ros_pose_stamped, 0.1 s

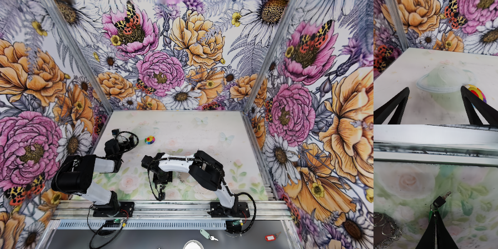R 133 51 25, -8 3 -100, -5 100 3, 3. L 394 324 110, 96 7 -27, 9 -99 7, 93. Camera -149 -83 875, 65 1 -76, 0 -100 0
right_pose: {position: {x: 0.1327, y: 0.0513, z: 0.0246}, orientation: {x: 0.023, y: -0.999, z: -0.016, w: 0.037}}
right_gripper: {position: 0.0030}
left_pose: {position: {x: 0.3936, y: 0.3245, z: 0.1098}, orientation: {x: -0.793, y: -0.058, z: -0.606, w: 0.001}}
left_gripper: {position: 0.0930}

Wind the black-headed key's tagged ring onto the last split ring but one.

right_pose: {position: {x: 0.1311, y: 0.0498, z: 0.0205}, orientation: {x: 0.005, y: -0.998, z: 0.010, w: 0.059}}
right_gripper: {position: 0.0000}
left_pose: {position: {x: 0.3937, y: 0.3245, z: 0.1100}, orientation: {x: -0.793, y: -0.058, z: -0.606, w: 0.001}}
